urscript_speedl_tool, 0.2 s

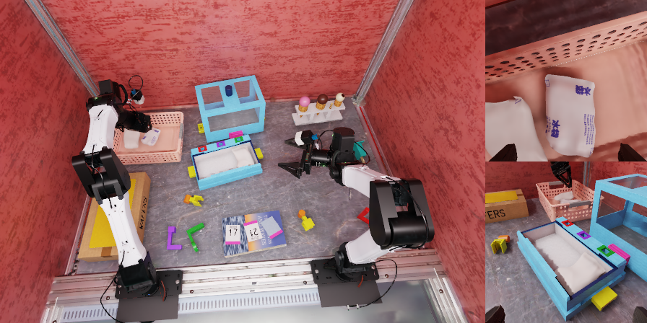R 127 721 475, -93 22 30, 31 -1 95, 88. L -415 774 650, 9 90 43, 97 0 -22, 70. Camera 887, -2 85 53, 100 2 0

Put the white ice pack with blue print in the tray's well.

speedl(in_tool([0.000, 0.000, 0.000, 0.00, 0.00, 0.00]), a=5) # right
rq_move(0) # right
speedl(in_tool([-0.002, 0.009, 0.048, 0.00, 0.00, 0.00]), a=5) # left
rq_move(51) # left
